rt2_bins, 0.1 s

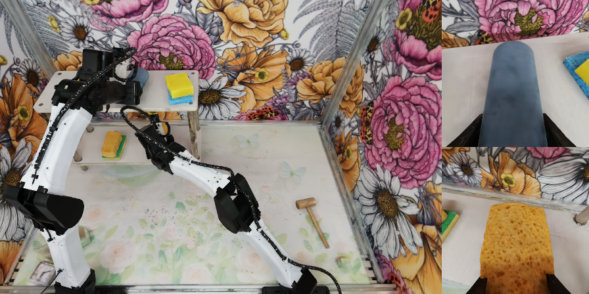R 496 142 151, 81 20 -55, 24 -97 -1, 51. L 506 198 379, 81 -10 -58, -14 -99 -2, 61. Camera -139 -68 880, 64 -2 -77, -1 -100 1

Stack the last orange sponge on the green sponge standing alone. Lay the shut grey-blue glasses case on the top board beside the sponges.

0 128 129 122 128 129 129 144 128 128 125 128 128 128 118
